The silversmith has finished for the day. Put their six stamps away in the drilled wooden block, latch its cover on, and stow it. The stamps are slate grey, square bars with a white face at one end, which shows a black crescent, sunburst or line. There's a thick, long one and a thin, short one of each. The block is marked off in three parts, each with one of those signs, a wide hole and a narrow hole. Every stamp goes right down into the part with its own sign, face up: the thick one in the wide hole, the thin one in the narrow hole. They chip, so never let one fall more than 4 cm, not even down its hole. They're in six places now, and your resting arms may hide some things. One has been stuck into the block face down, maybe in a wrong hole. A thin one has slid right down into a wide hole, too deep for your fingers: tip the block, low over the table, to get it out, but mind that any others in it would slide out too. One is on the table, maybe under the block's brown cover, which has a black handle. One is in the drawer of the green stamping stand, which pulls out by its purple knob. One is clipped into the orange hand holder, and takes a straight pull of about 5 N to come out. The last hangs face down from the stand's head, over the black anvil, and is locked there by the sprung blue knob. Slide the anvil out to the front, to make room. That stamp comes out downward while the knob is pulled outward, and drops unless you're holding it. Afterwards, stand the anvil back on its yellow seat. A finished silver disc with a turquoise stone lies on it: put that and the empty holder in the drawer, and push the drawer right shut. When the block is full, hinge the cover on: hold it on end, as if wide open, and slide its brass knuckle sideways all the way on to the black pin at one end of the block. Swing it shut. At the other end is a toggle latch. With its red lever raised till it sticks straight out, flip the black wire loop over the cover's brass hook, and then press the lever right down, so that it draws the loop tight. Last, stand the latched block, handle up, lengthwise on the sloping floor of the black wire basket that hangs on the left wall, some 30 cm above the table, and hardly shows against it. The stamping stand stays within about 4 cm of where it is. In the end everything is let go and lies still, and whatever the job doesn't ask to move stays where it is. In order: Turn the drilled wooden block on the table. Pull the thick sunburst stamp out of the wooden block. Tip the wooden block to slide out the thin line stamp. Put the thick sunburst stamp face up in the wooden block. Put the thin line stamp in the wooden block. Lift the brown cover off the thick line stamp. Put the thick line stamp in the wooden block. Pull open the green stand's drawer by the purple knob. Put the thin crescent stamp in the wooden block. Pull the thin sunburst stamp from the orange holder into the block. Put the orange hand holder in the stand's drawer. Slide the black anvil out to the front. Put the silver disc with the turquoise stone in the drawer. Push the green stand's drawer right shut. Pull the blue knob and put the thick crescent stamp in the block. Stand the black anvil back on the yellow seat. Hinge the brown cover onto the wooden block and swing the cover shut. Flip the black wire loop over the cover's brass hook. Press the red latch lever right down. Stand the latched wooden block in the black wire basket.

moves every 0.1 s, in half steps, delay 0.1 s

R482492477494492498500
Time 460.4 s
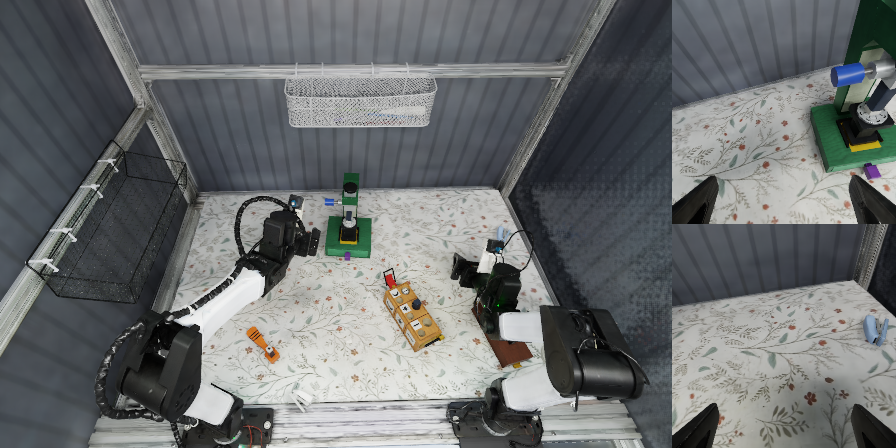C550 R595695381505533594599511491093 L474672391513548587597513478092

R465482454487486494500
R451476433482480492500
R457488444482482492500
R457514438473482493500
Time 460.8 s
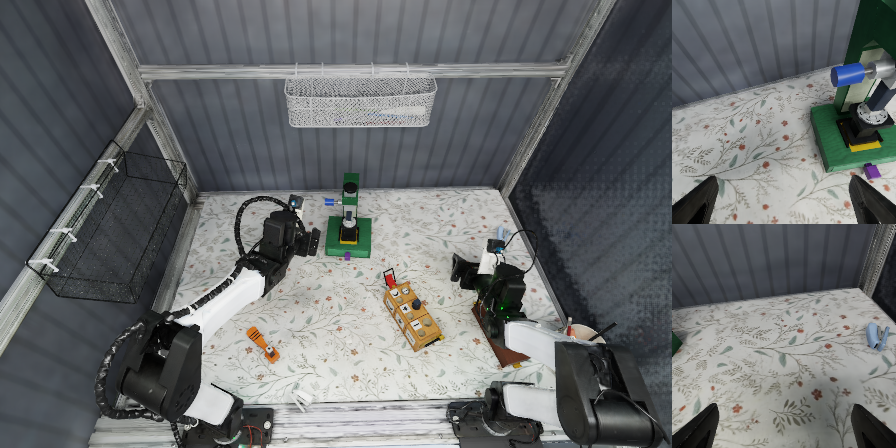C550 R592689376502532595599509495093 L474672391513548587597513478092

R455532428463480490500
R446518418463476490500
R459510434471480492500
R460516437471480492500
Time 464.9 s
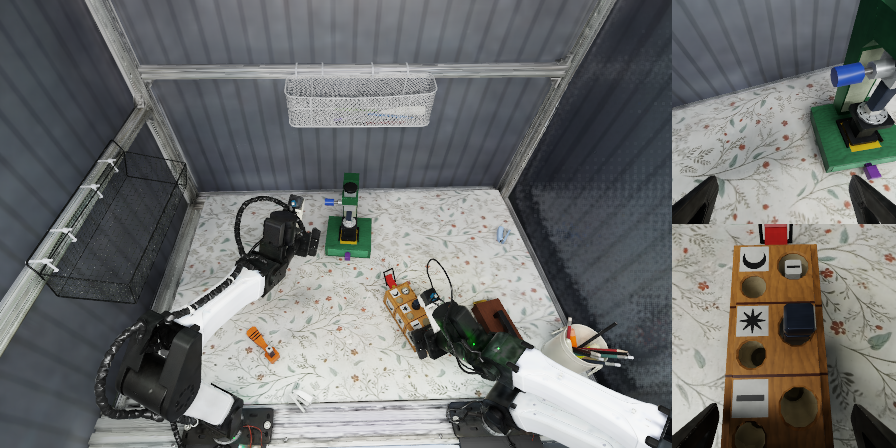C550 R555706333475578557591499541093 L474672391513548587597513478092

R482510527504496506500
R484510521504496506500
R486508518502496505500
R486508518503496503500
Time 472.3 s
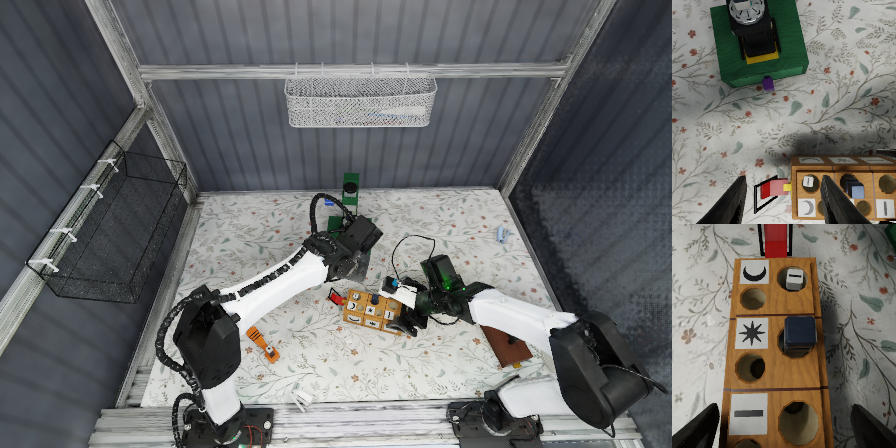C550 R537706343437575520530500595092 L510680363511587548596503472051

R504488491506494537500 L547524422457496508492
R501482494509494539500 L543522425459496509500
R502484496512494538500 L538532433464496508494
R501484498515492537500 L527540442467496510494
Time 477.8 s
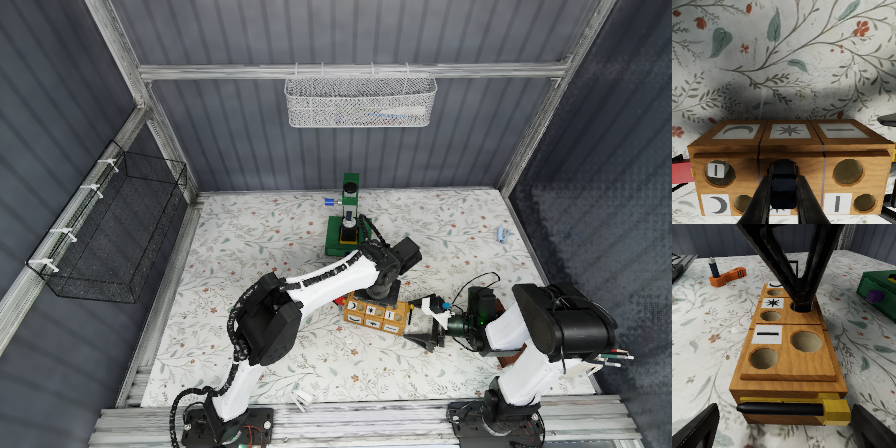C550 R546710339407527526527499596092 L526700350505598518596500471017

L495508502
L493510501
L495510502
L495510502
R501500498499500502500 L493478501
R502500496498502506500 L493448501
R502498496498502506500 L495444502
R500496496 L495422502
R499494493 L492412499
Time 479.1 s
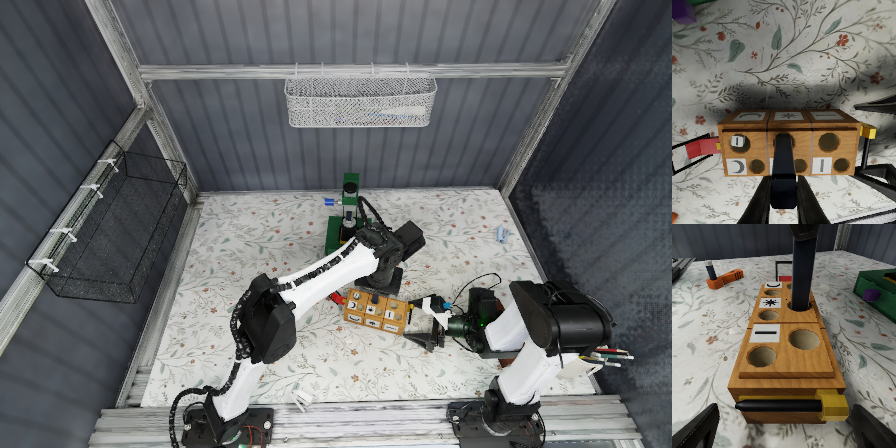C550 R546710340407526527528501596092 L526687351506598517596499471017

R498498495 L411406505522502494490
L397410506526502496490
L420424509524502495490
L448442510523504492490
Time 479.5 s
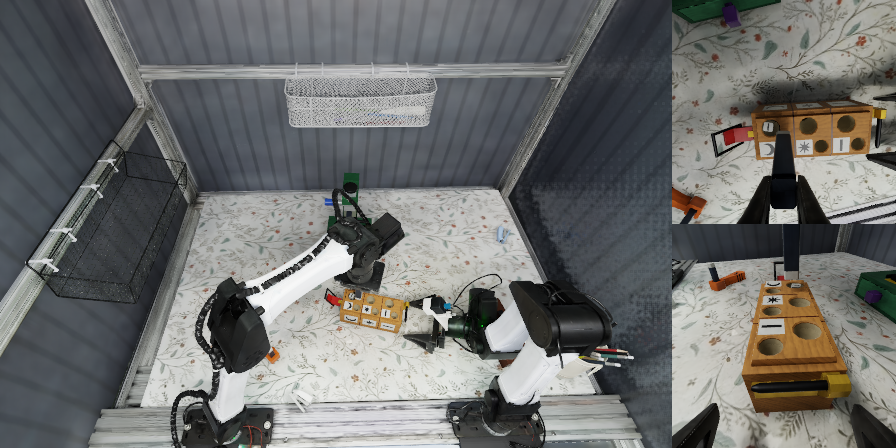C550 R546710339407525527528501596092 L515680351506598521596500471017

L463458510518506493490
L466460509518506493490
L469454511519504491490
L474452510520504489490
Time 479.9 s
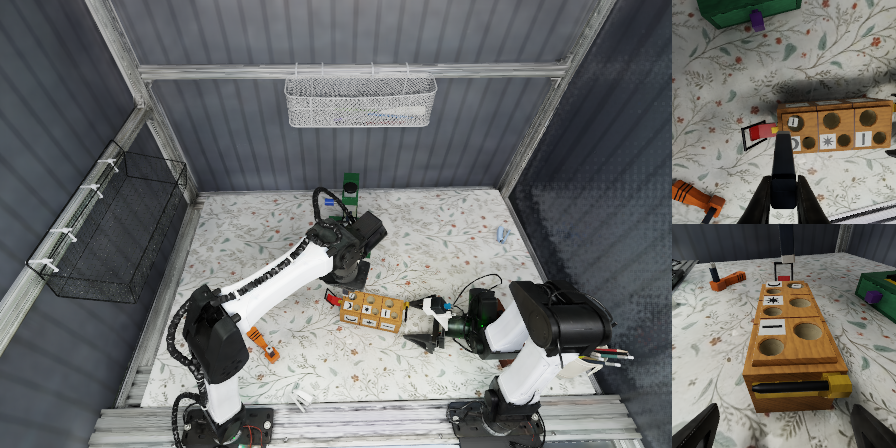C550 R546710339407525527528501596092 L505677351507596526595502469017

L482452507517504490490
L486456507517502490490
L486458507515502491490
L484460506515502491490
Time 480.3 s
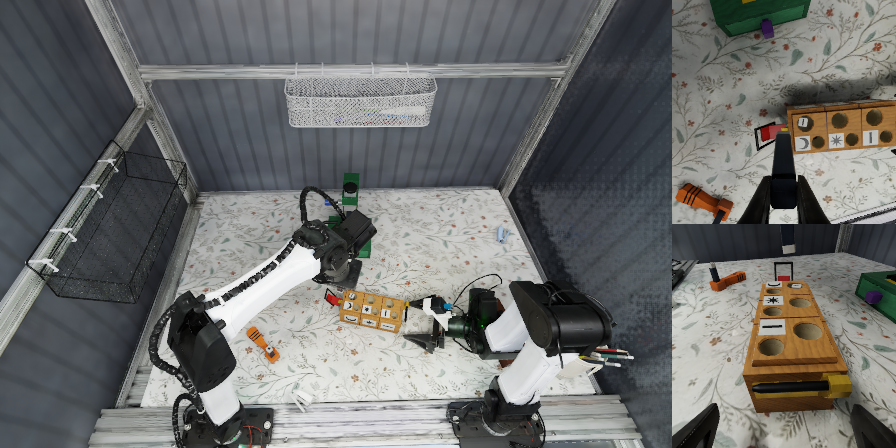C550 R546710339407525527528501596092 L502675352509595530595501468017

L483458508515502491490
L489460506515502491490
L496462505512502492490
L500464504512500492490
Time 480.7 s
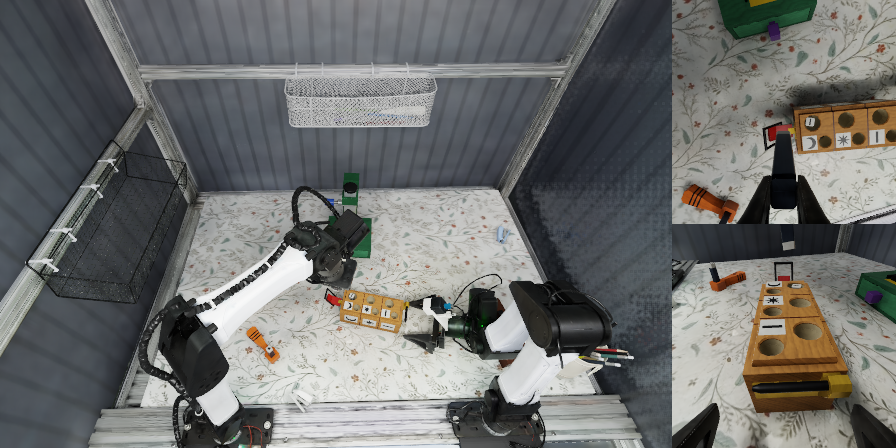C550 R546710339407525527528501596092 L499674352510594531595501467017

L501464503512500492490
L501464503509500493490
L501464503509500493490
L501466503509500493490
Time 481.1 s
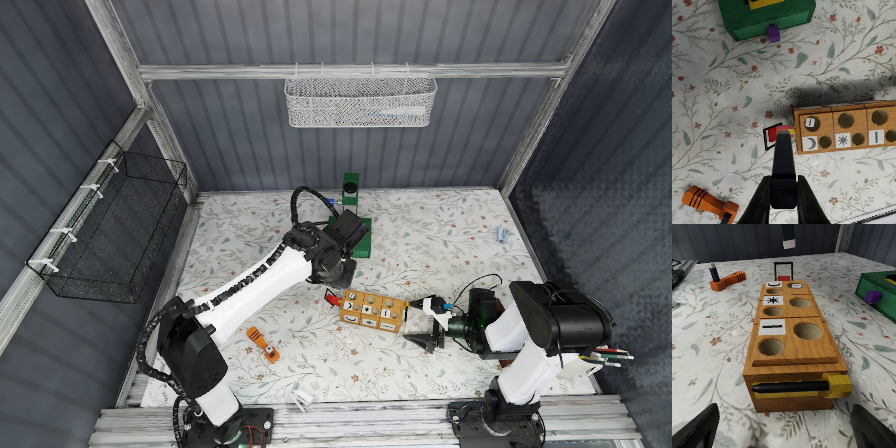C550 R546710339407525527528501596092 L499674352510594532594501467017

L503474503509500495490
L503482503506500496490
L505490504
L505496504
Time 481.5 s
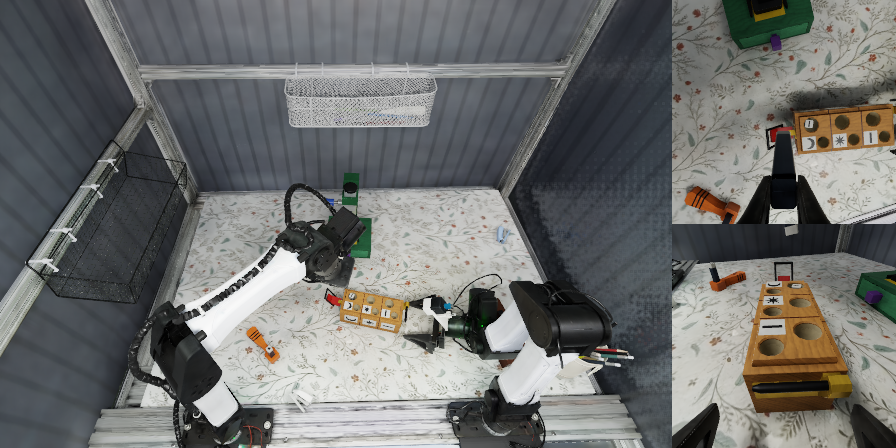C550 R546710339407525527528501596092 L499670352512593535595500468017

L504498502
hold
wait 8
R476504509503496499500
R456508516503494499500
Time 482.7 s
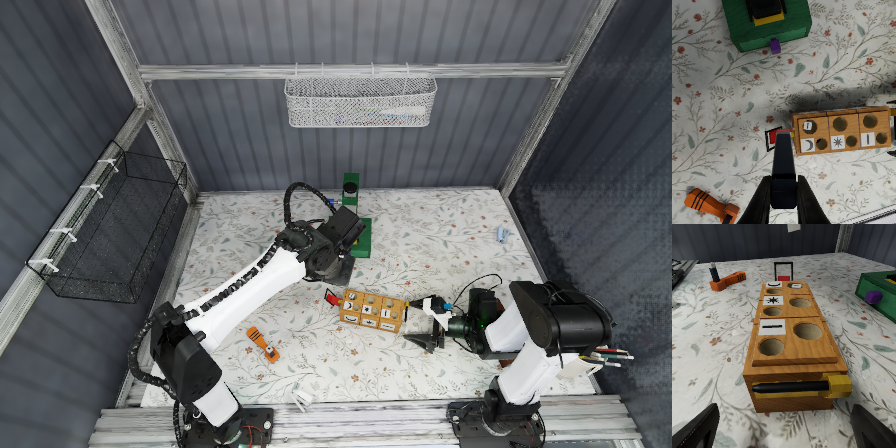C550 R546710339407525526528501596092 L499670353513592536595500468017

R451506522503494499500
R457496538509498500500
R462490538511500500500
R463494534511500500500
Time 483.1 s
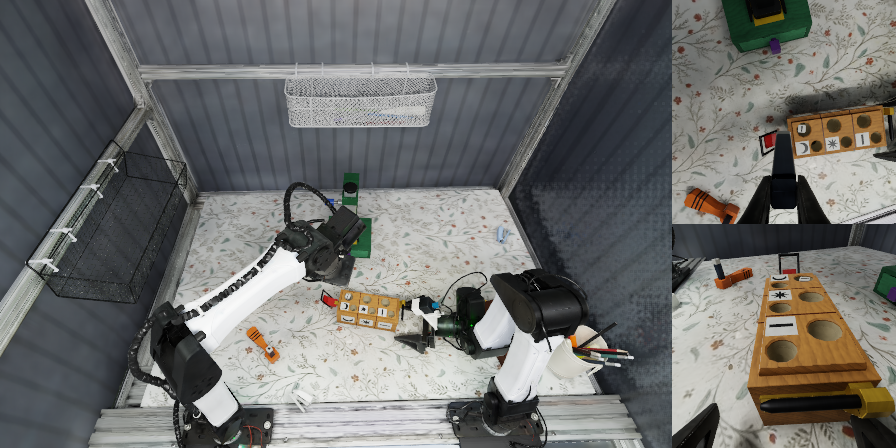C550 R539713339406527521523504597092 L499670353513592536595500468017

R468494528508502501500
R474494524508502501500
R478494521506502501500
R476494520506502501500
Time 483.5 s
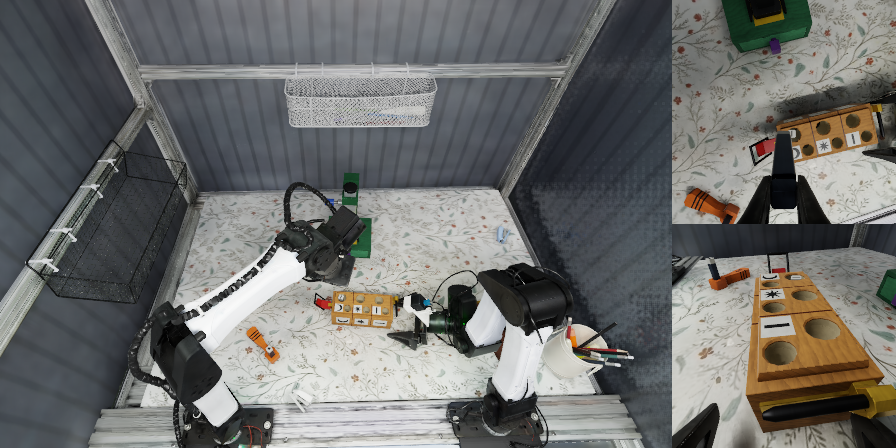C550 R535713342406527521522502597092 L499670353513592536595500468017

R476496520506502501500
R475498517506502502500
R480496515506502502500
R485494515506500502500
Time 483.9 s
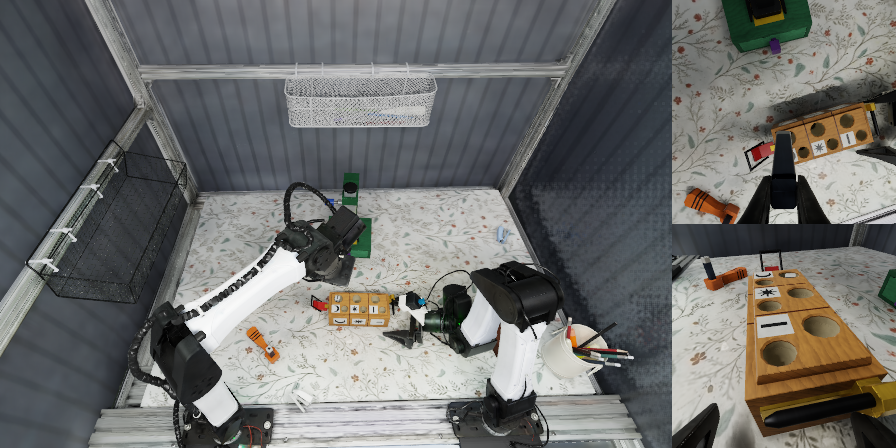C550 R533714343406527521523502597092 L499670353513592536595500468017

R490490513507500503500
R490490513508500501500
R491490511508500501500
R493490512508500501460
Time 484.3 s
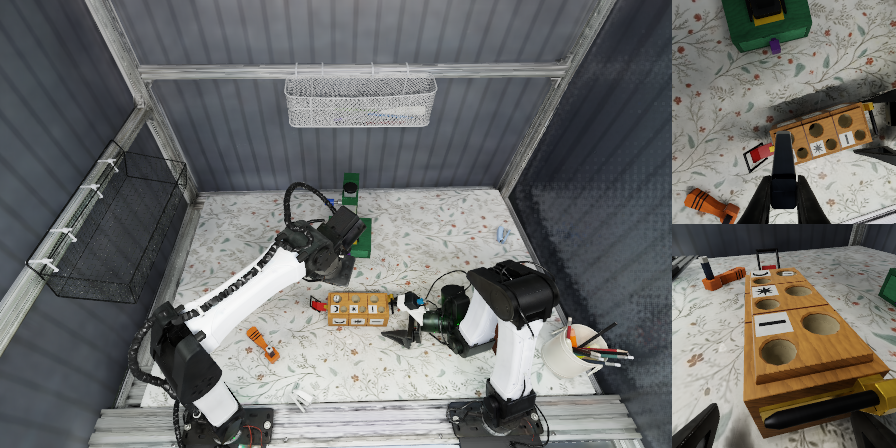C550 R532715343406527522523502597092 L499670353513592536595500468017

R493490510507500503460
R494490504506498502460
R496494498502498501460
R500496500502498501460
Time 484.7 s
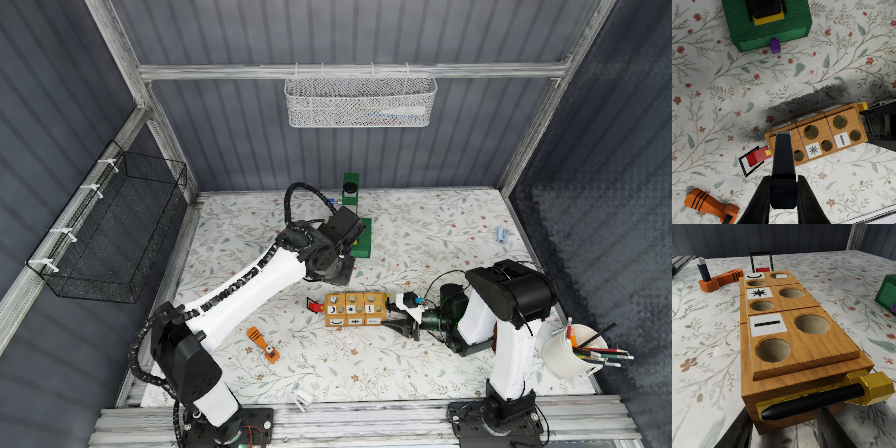C550 R531714344406526522523500597035 L499670353513592536595500468017

R501496503502500501475
R503496503502500501493
R503498503
R503498503
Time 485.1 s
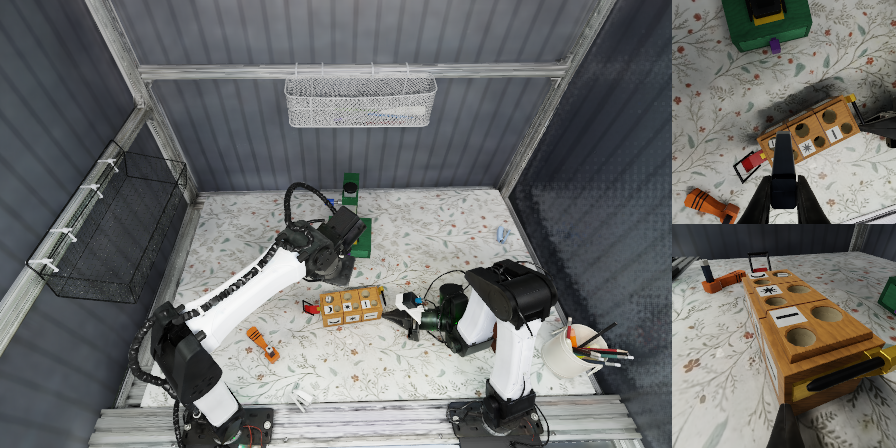C550 R531714344406526521522500598000 L499670353513592536595500468017

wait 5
R500498500500500500540
R499498502500500500540
R500500500500500500540
R501502498498500499540
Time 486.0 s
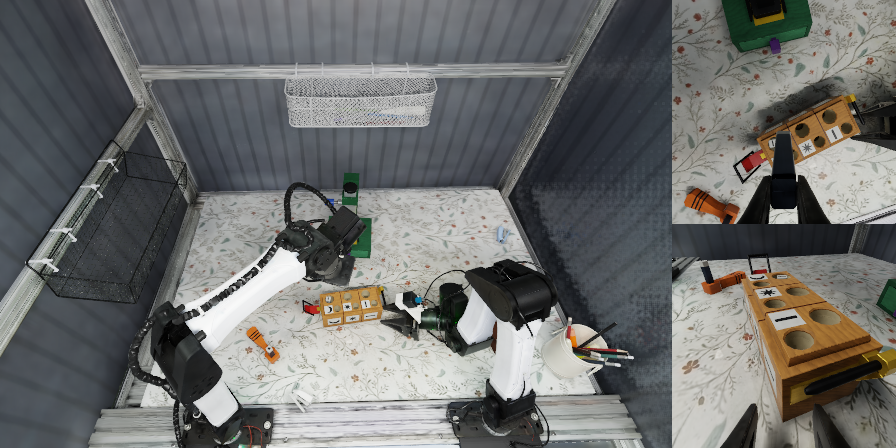C550 R531713344406525521522500598043 L499670353513592536595500468017

R502502496498500499540
R502502496498502499527
R501504498498502499511
R502504496
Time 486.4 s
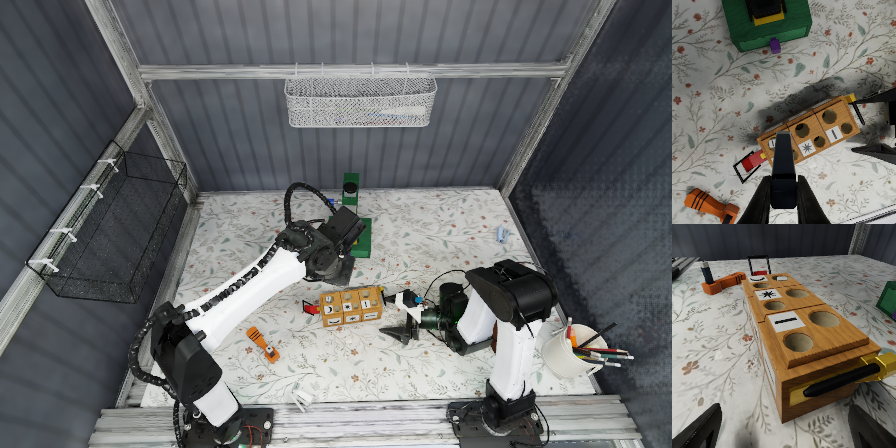C550 R530713344406525521522499598090 L499670353513592536595500468017

R501504498
R501504498
hold
hold
